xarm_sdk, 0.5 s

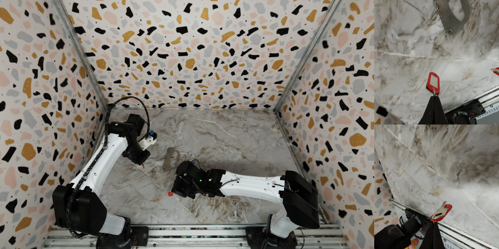R 158 100 108, 14 61 -78, -14 -77 -62, 2. L 261 245 175, 10 -7 -99, -57 -82 0, 2. Camera -121 57 875, 64 -1 -76, 0 -100 2
right.set_servo_cartesian([157.5, 99.9, 108.0, -141.4, -1.2, -11.5])
right.set_gripper_position(15)
left.set_servo_cartesian([260.7, 245.3, 175.5, -179.8, -7.2, -34.8])
left.set_gripper_position(16)

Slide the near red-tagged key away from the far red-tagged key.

right.set_servo_cartesian([150.1, 39.7, 126.0, -154.2, -16.0, 9.1])
right.set_gripper_position(0)
left.set_servo_cartesian([263.7, 221.4, 174.2, -183.0, -18.9, -35.2])
left.set_gripper_position(0)
